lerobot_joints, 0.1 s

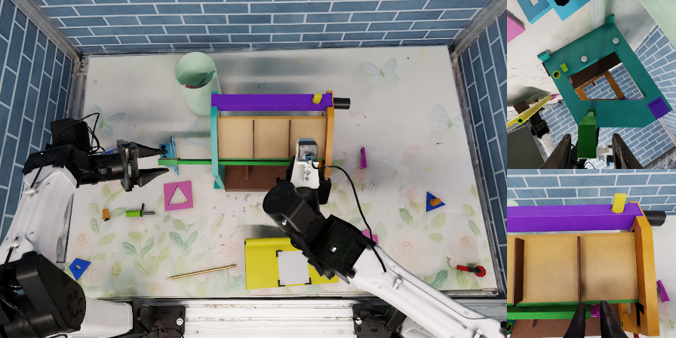R joints 52 88 65 -20 43 32, 343 -66 216, 87 -2 -50, -2 -100 0, 14. L joints 14 104 74 -55 61 -61, 364 242 166, 24 -85 -47, 86 -4 51, 39. Camera 154 18 868, 26 2 -97, -1 -100 -2
{"right_j1.pos": 51.8, "right_j2.pos": 87.5, "right_j3.pos": 64.5, "right_j4.pos": -20.0, "right_j5.pos": 43.2, "right_j6.pos": 32.5, "right_grip.pos": 15, "left_j1.pos": 14.1, "left_j2.pos": 103.6, "left_j3.pos": 74.4, "left_j4.pos": -55.5, "left_j5.pos": 61.4, "left_j6.pos": -61.0, "left_grip.pos": 43}

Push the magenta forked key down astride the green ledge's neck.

{"right_j1.pos": 51.8, "right_j2.pos": 87.5, "right_j3.pos": 64.5, "right_j4.pos": -20.0, "right_j5.pos": 43.2, "right_j6.pos": 32.5, "right_grip.pos": 15, "left_j1.pos": 14.7, "left_j2.pos": 106.6, "left_j3.pos": 75.0, "left_j4.pos": -59.1, "left_j5.pos": 66.1, "left_j6.pos": -56.6, "left_grip.pos": 43}
